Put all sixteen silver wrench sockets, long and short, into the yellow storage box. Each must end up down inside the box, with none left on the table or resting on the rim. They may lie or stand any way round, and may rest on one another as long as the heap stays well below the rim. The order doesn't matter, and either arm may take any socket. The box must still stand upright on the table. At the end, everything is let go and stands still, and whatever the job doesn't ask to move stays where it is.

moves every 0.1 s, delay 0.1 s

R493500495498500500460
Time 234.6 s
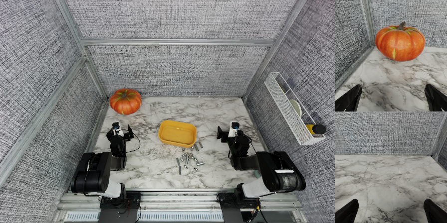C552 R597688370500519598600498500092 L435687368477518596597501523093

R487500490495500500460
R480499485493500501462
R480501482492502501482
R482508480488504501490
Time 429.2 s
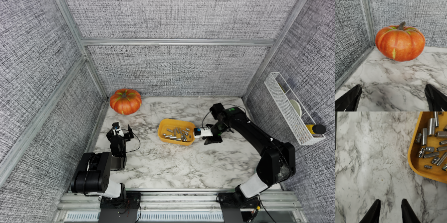C552 R558682340463593494488502599030 L435687368477518596597501523093

R500492500
R500497501
R499498503
R499498503
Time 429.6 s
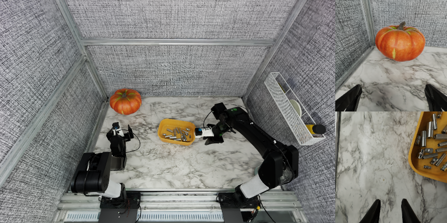C552 R558680339462592494488502599030 L435687368477518596597501523093

R499499503
R499500502
hold
hold
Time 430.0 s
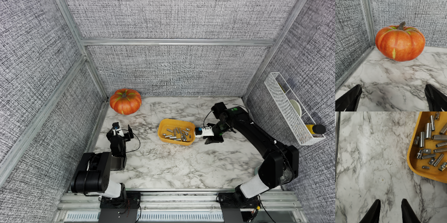C552 R558679340462592495488501599030 L435687368477518596597501523093

hold
hold
hold
hold
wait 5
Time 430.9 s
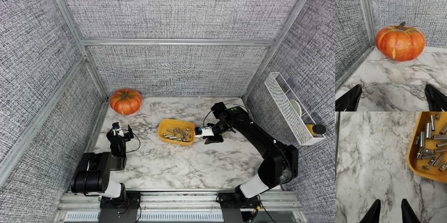C552 R558679340462592495488501599030 L435687368477518596597501523093

hold
hold
hold
hold
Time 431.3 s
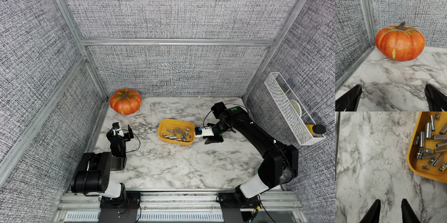C552 R558679340462592495488501599030 L435687368477518596597501523093

hold
hold
hold
hold
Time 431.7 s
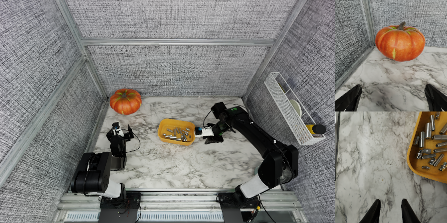C552 R558679340462592495488501599030 L435687368477518596597501523093

hold
hold
hold
hold
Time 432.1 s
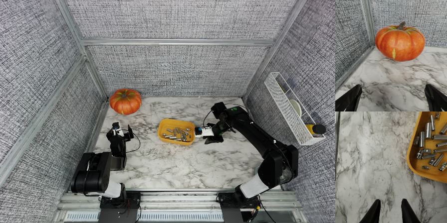C552 R558679340462592495488501599030 L435687368477518596597501523093

done
